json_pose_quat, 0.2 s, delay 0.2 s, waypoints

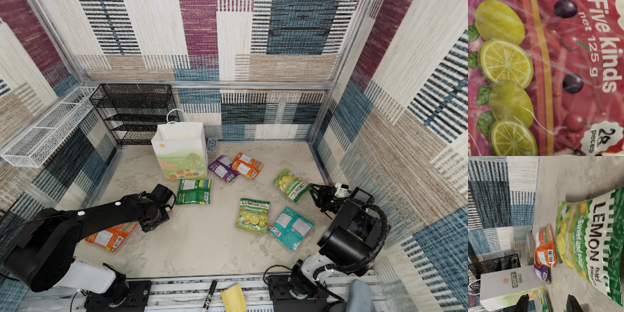R 327 -430 118, 86 37 -35, -32 -15 -94, 30. L 249 238 24, 26 21 -94, 56 -83 -3, 53. Camera -109 -69 807, 68 -3 -73, -4 -100 1
{"right": {"position": [0.327, -0.430, 0.118], "rotation": [0.474, -0.691, 0.446, -0.316], "gripper": 0.030}, "left": {"position": [0.249, 0.238, 0.024], "rotation": [0.064, -0.943, -0.285, -0.159], "gripper": 0.053}}

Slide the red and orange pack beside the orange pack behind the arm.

{"right": {"position": [0.327, -0.430, 0.114], "rotation": [0.475, -0.689, 0.451, -0.309]}, "left": {"position": [0.298, 0.255, 0.024], "rotation": [0.055, -0.931, -0.324, -0.159]}}
